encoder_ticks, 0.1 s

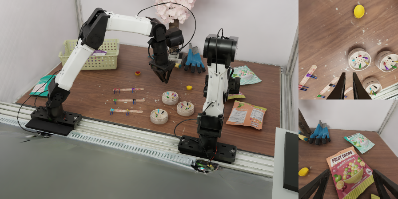R joints 1 89 11 60 2 -4, 360 -309 89, 95 -3 -32, -1 -100 7, 92. L joints -51 127 111 -65 1 -22, 294 -63 88, 8 -14 -99, -49 -87 8, 16. Camera -916 -390 828, 79 26 -56, 31 -95 0
2055,3065,2174,2733,2069,2006,92,1464,3492,3313,1311,2061,1798,16

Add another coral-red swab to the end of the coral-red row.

2055,3065,2174,2733,2069,2006,92,1422,3596,3462,1257,2040,1975,17
